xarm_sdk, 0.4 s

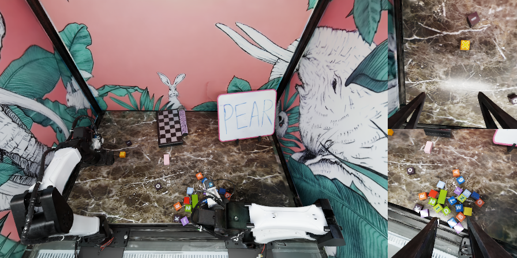R 104 -137 151, 58 20 -79, 32 -95 0, 54. L 295 366 126, 28 3 -96, 11 -99 0, 93. Camera -111 -73 895, 62 1 -78, 1 -100 0
right.set_servo_cartesian([104.2, -137.0, 151.0, -179.9, -37.6, 18.5])
right.set_gripper_position(490)
left.set_servo_cartesian([295.3, 366.3, 126.4, 179.7, -16.4, 6.5])
left.set_gripper_position(850)

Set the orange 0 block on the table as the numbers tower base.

right.set_servo_cartesian([152.0, -202.8, 91.7, -182.0, -16.3, 40.5])
right.set_gripper_position(423)
